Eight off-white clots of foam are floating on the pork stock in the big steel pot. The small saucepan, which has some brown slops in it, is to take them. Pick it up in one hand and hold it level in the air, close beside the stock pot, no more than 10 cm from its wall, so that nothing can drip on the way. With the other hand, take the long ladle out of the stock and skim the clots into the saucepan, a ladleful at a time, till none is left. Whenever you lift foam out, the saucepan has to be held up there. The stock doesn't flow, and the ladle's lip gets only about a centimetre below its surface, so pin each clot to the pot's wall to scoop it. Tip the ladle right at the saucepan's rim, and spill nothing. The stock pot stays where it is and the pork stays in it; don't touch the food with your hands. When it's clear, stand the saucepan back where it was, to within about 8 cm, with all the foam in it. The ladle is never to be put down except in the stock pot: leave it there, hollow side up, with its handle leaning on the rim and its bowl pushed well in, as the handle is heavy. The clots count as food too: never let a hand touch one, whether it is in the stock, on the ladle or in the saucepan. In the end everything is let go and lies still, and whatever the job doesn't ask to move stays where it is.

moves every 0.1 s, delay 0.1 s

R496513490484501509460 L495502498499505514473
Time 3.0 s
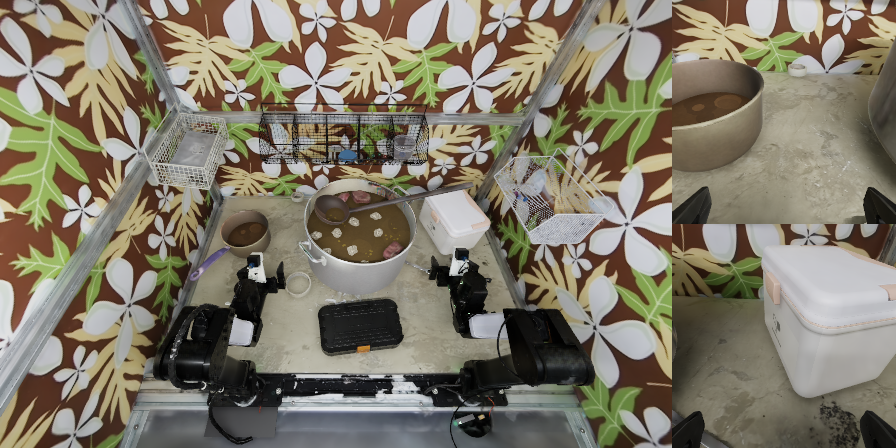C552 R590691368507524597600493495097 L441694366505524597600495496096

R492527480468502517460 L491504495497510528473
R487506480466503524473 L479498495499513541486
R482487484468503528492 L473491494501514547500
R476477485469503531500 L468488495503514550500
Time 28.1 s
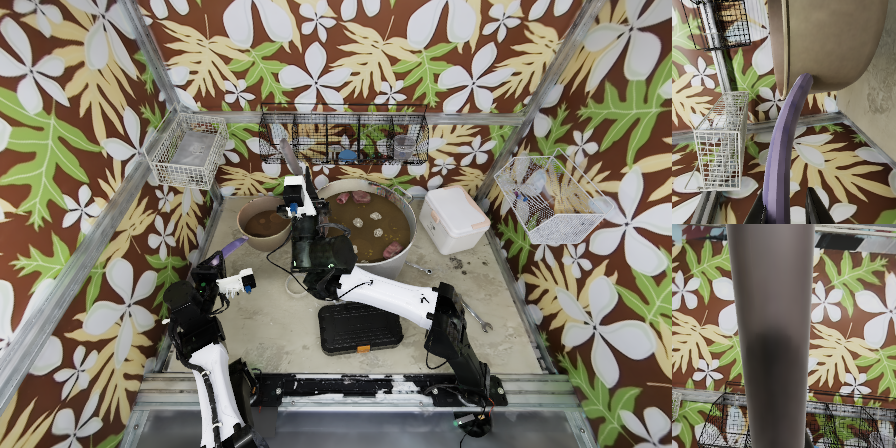C552 R480589360496452588599490499013 L418657352500513599491599487024

R496508500499495505490
R503507502498494510490
R527508508496494518490
R550508515493494526490
R568511522491495531490
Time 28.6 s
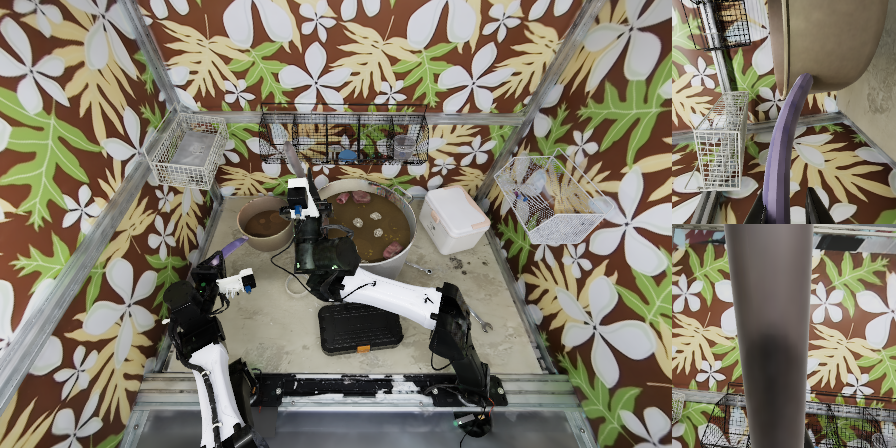C552 R483589360495451587600492502013 L418657352500513599491599487024

R577514527489498533490
R568514525489500529490
R557512522490501524490
R549508520490499520490
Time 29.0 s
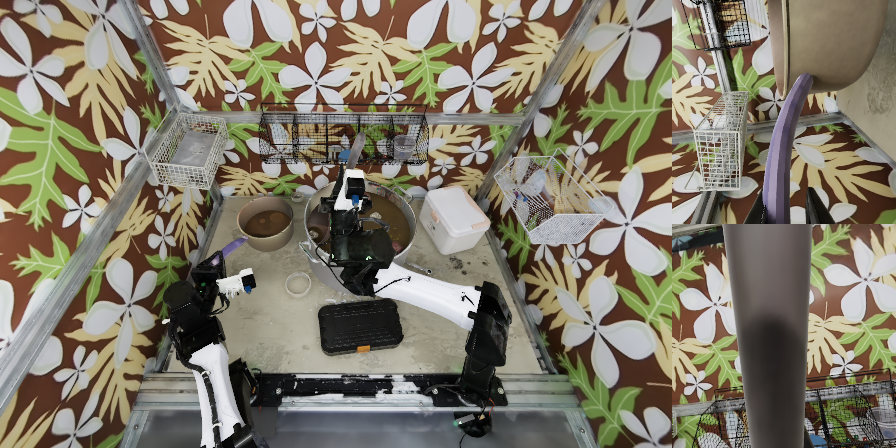C552 R503591365503456590599515505013 L418657352500513599491599487024

R547505519491497517490
R545497521492493512490
R541487521494489507490
R542474520497487503490
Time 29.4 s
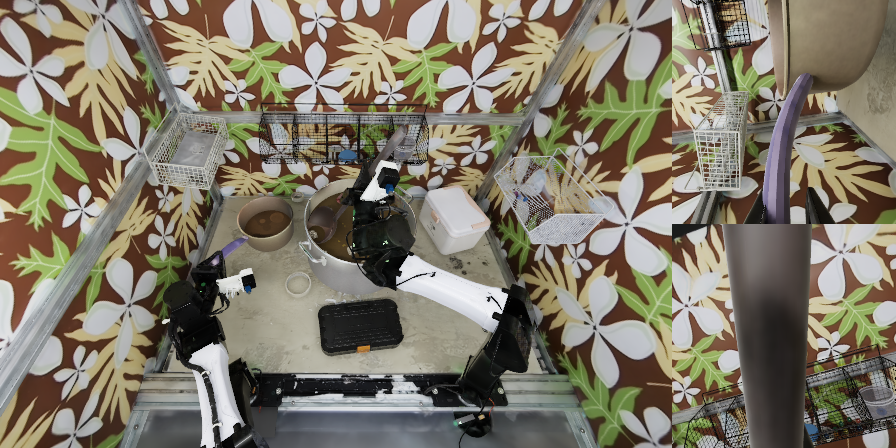C552 R515594373505464593595530506013 L418657352500513599491599487024

R548463517499487501490
R558452511503494501490
R567443504507502502490
R558444496509507501490
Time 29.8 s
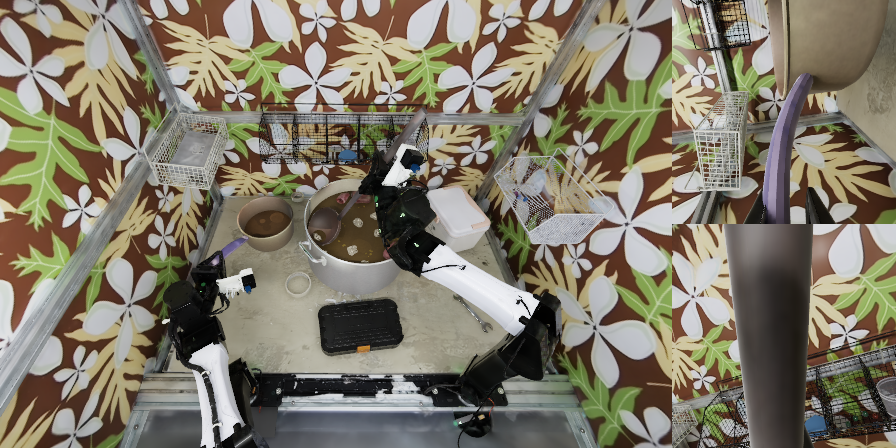C552 R523594382490471595592535520013 L418657352500513599491599487024

R547448488510509500490
R539454484509510499490
R536456483509510499490
R538456484509512499490
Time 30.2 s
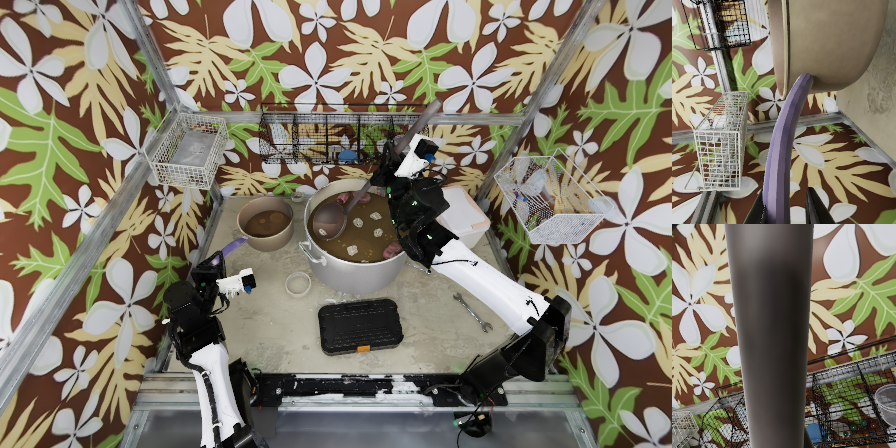C552 R527591384488471595590536522013 L418657352500513599491599487024

R539454483510512499490
R537457483510512499490
R531467487508511498490
R520483494505509497490
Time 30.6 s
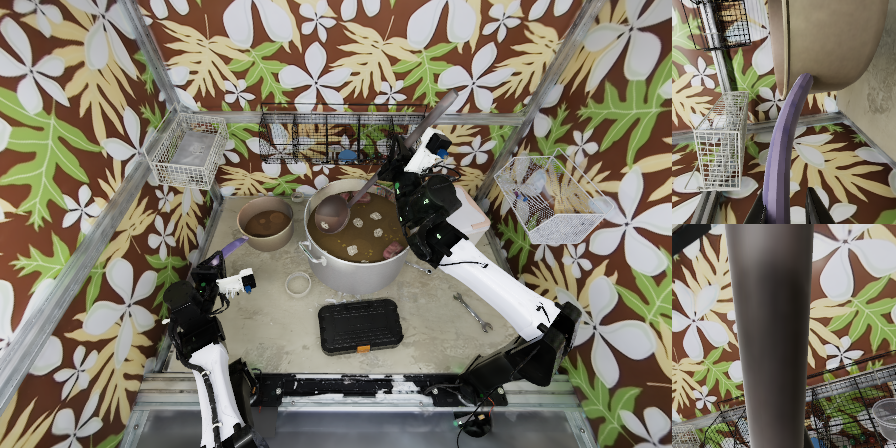C552 R533582380492465593590538521013 L418657352500513599491599487024

R506499502501506495490
R495512508497503493490
R492515509496501494490
R491514509496500495490
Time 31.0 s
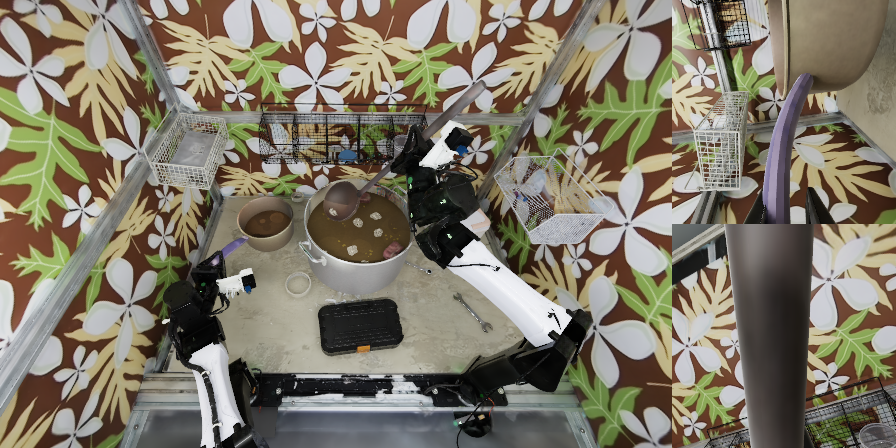C552 R538576378499460592591537517013 L418657352500513599491599487024

R491514509497499496490
R492513508497499497490
R494509505498499498490
R497505502
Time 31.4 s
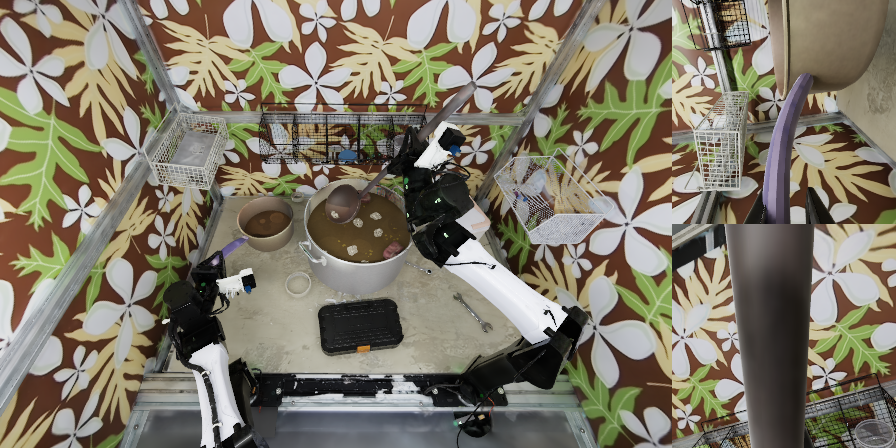C552 R537579380498462593593534516013 L418657352500513599491599487024

R498502500
R498501499
hold
hold
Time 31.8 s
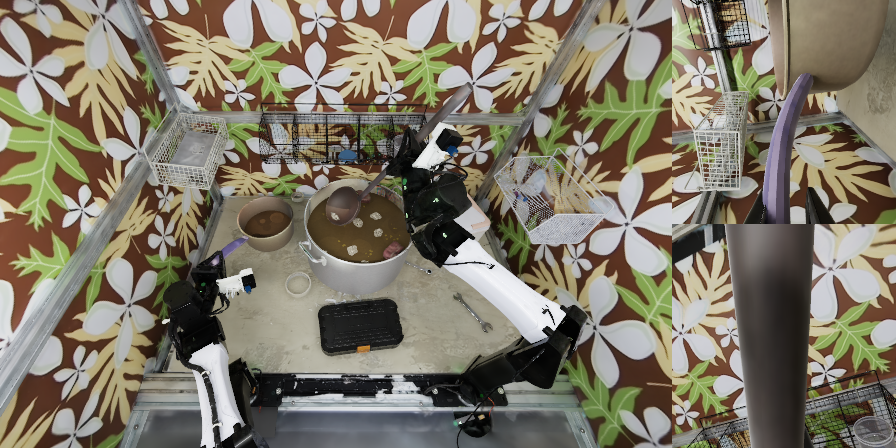C552 R536580380498463593593534516013 L418657352500513599491599487024

hold
R500498499
R500498499
R501498499
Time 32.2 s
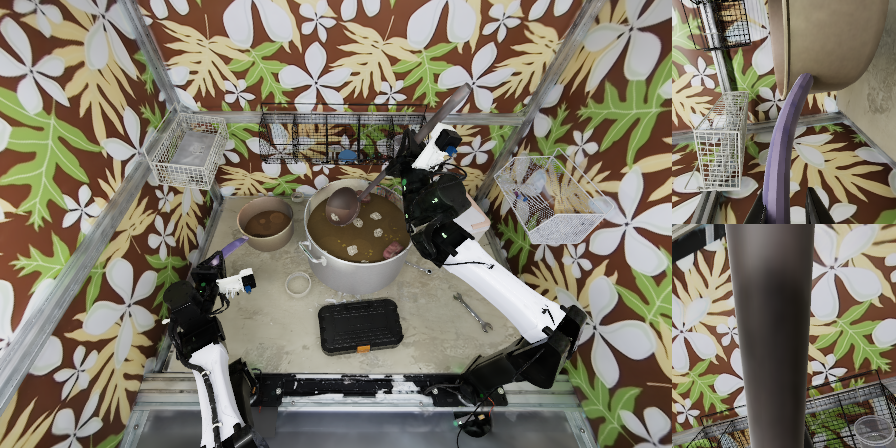C552 R536580380497463593593533516013 L418657352500513599491599487024

R497494500503497493490
R493490501505495484490
R494486503508494477490
R497484504510495473490
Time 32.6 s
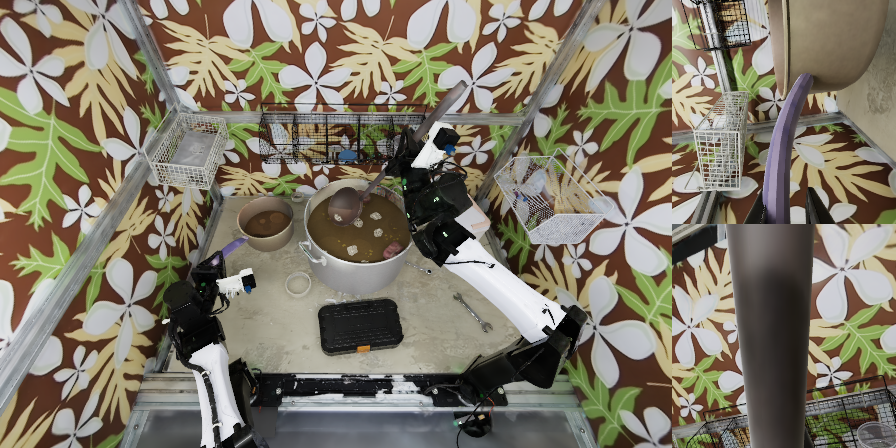C552 R535579381491461592594526520013 L418657352500513599491599487024

R499484502512496472490
R500483499514496472490
R500486496514497474490
R501490495514499477490
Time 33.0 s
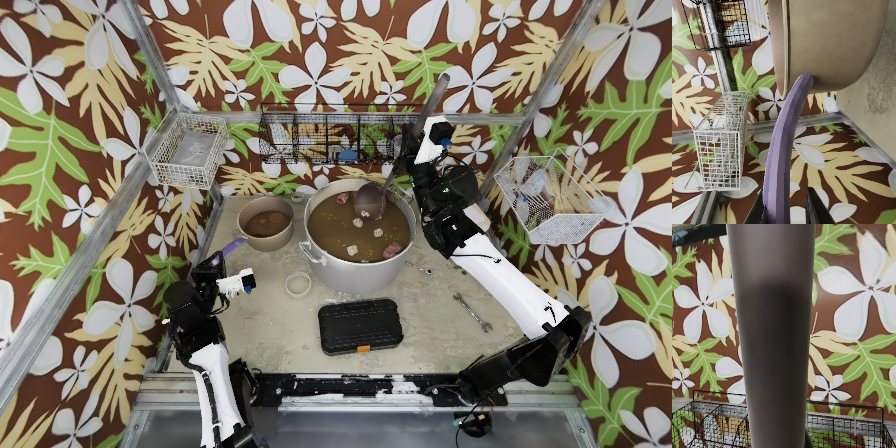C552 R535579384476459588597498525013 L418657352500513599491599487024

R500499492513501482490
R499506490513502486490
R496515488510502490490
R496516486509503494490
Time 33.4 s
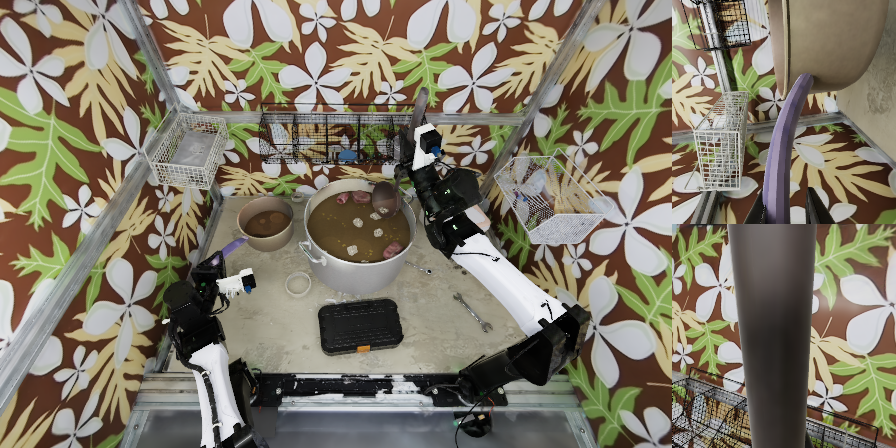C552 R534584385466458584594478527013 L418657352500513599491599487024

R499517489504503497490
R498524498499503497490
R498515499497503499490
R496514502495503499490
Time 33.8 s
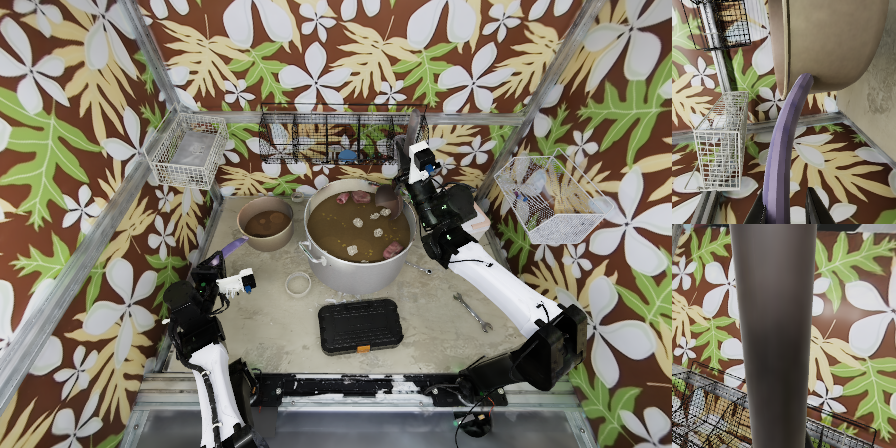C552 R533589382465454582593473525013 L418657352500513599491599487024

R487512500494504499490
R480511496494504500490
R474510494494504500490
R472509493494503501490
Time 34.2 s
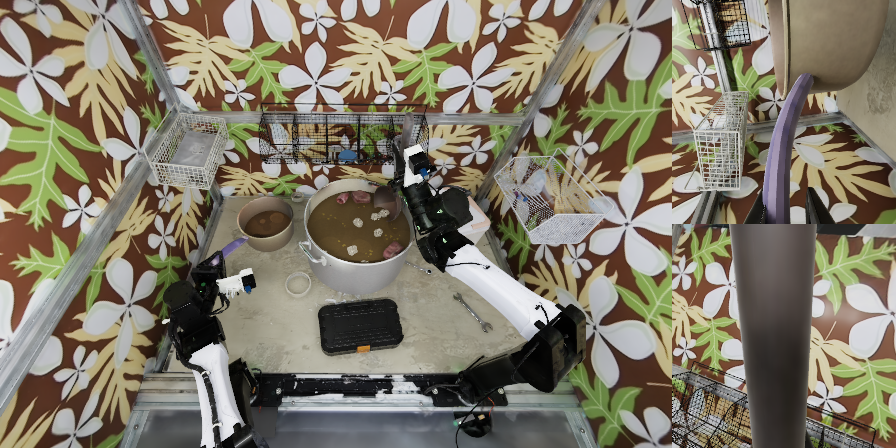C552 R529589380466454582593473523013 L418657352500513599491599487024

R472508495494503502490
R471506496493503502490
R471505496494503502490
R471505495494503502490
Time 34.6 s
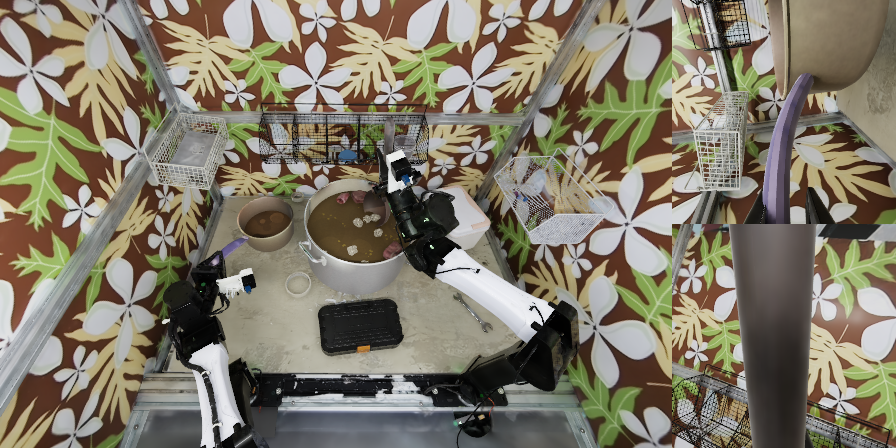C552 R520589376467455583594473523013 L418657352500513599491599487024

R472505495494503502490
R472505495494503503490
R472505494495503503490
R472505493495503503490
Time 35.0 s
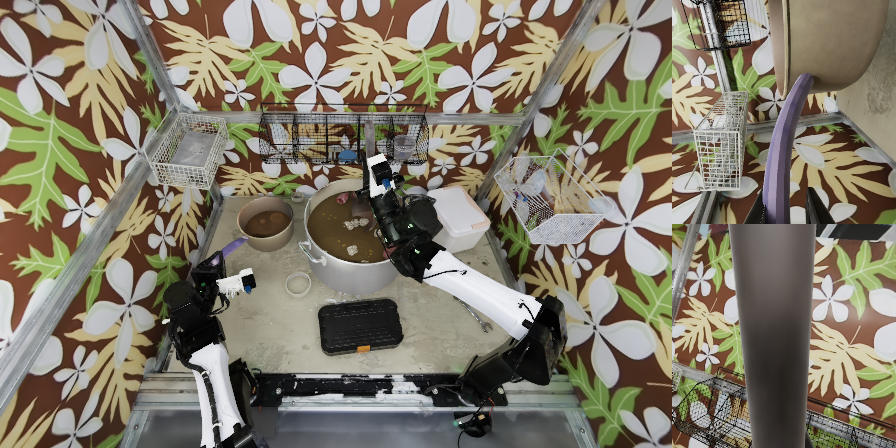C552 R511589372468455584594475523013 L418657352500513599491599487024

R472505493495503503490
R472505493495503503490
R472505492495504503490
R472505492496505503490
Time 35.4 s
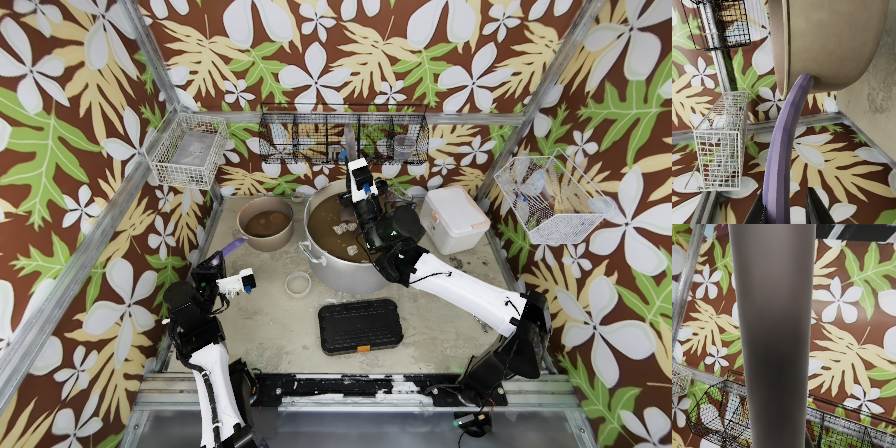C552 R503588368470456584595477522013 L418657352500513599491599487024

R475503490497507504490
R478501488498509505490
R476503482500512505490
R474505477501514505490
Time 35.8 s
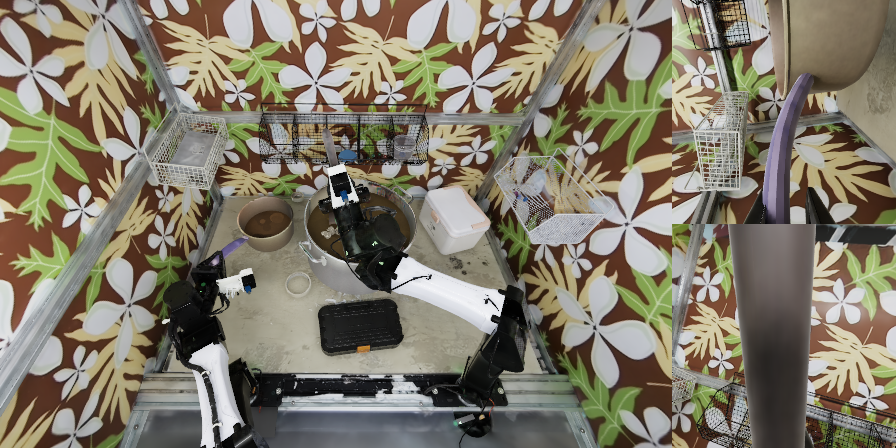C552 R494588364475455586596480517013 L418657352500513599491599487024

R470506479500509504490
R468506484499504503490
R477505491498500505490
R483505493498498506490
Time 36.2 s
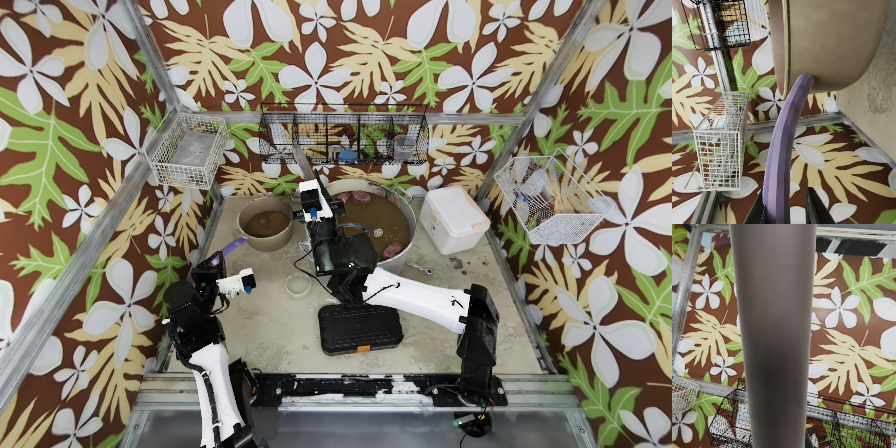C552 R484589358482451586598483511013 L418657352500513599491599487024

R489506495498496508490
R491507495498495509490
R496508499496494510490
R500508501495494511490
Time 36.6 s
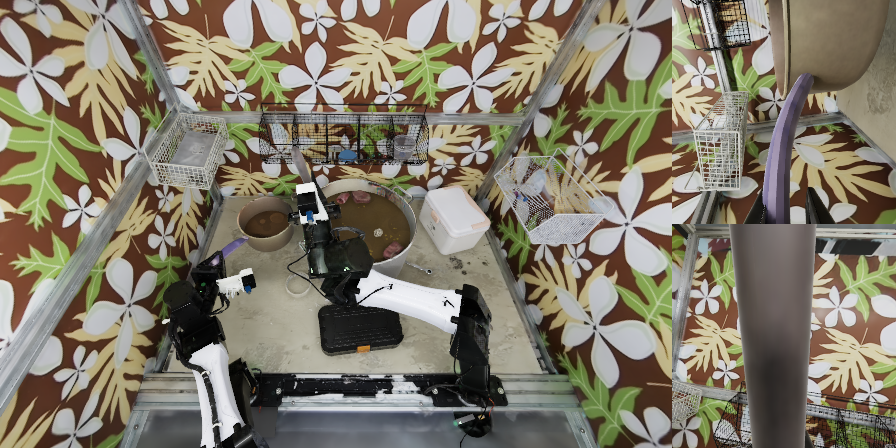C552 R483589357485451586599488511013 L418657352500513599491599487024

R522509510492493517490
R544509518490493525490
R560512525487493529490
R563516527487494529490
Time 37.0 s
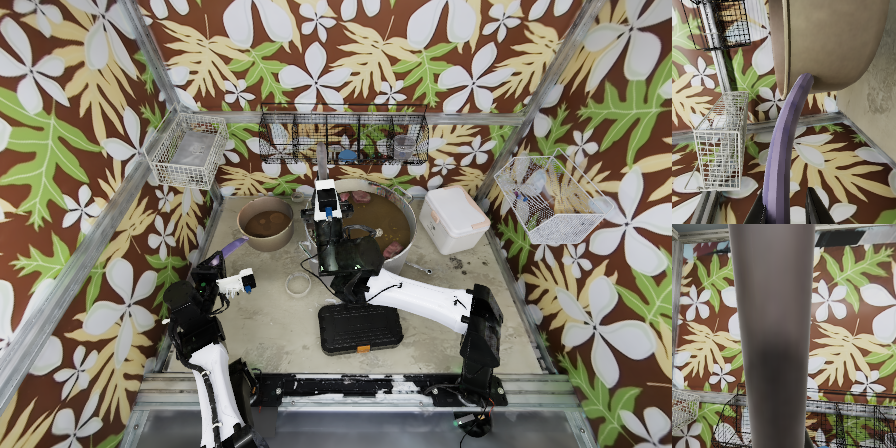C552 R492589359489452587599500512013 L418657352500513599491599487024

R551515522488495524490
R540511518490495519490
R534507517491493515490
R534503517491491513490
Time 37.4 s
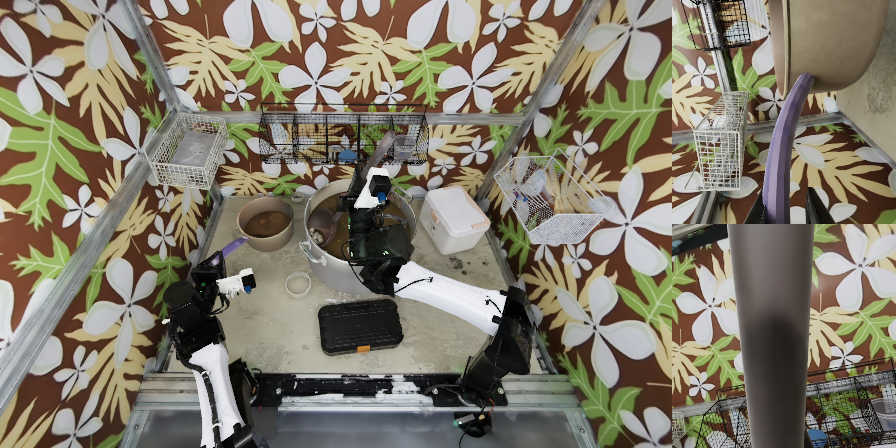C552 R511592367500459591597523511013 L418657352500513599491599487024

R531494519493487509490
R527485520495483504490
R530476522498482502490
R531471522499481502490
